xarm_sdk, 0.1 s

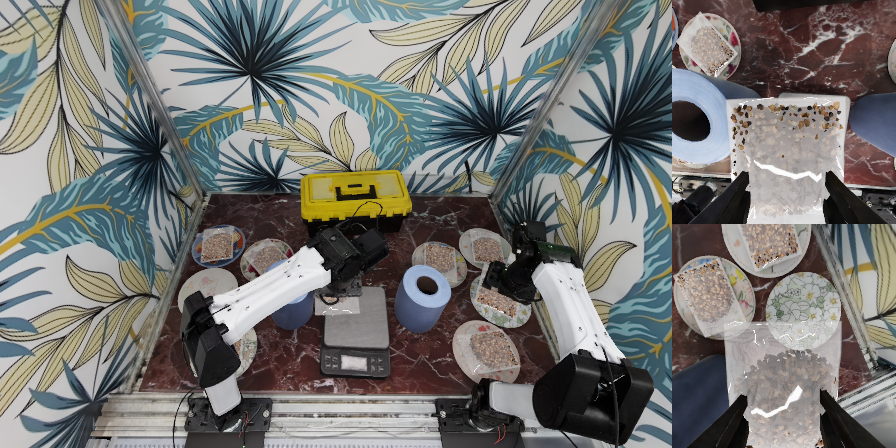R 260 -377 158, 20 -13 -97, -49 -87 2, 59. L 242 48 204, 29 5 -96, 5 -100 -3, 59. Camera -97 54 880, 62 -1 -78, 0 -100 1
right.set_servo_cartesian([259.6, -377.2, 158.4, 178.7, -13.8, -28.8])
right.set_gripper_position(537)
left.set_servo_cartesian([242.2, 48.1, 204.4, -178.1, -16.8, 2.6])
left.set_gripper_position(538)

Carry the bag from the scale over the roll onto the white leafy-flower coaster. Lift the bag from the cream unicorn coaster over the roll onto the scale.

right.set_servo_cartesian([283.5, -402.5, 134.0, 180.0, -17.8, -30.2])
right.set_gripper_position(408)
left.set_servo_cartesian([244.5, 20.9, 186.2, -178.6, -19.6, 5.4])
left.set_gripper_position(409)
